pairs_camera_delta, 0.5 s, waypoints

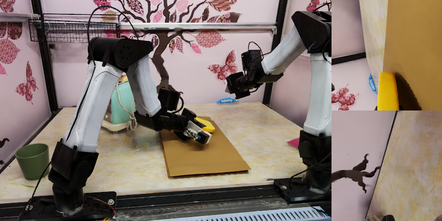R 272 -88 987, -29 15 95, 31 95 -6, 0. L 134 63 845, 82 18 54, -36 90 24, 12. Camera 399, 0 -94 -34

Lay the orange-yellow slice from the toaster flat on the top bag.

R: position x=+0 y=+0 z=+0 rotation rx=-0.3 ry=+0.0 rz=+0.2 | L: position x=+0 y=+4 z=+0 rotation rx=-0.5 ry=+0.3 rz=+0.7 grip=+19
